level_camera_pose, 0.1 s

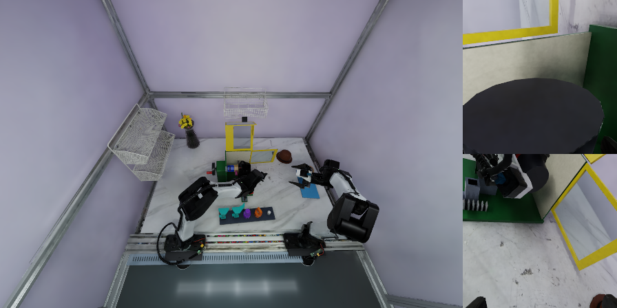R 344 714 426, -79 42 44, 24 -45 86, 79. L 72 772 499, -9 42 90, 1 91 -42, 93. Camera 892, 1 78 62, 100 -1 0
R586678356421542544524455586079 L518693375491542590501591458093

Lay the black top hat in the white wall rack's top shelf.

R586678356421542544524455586080 L521693377496542591501591458094
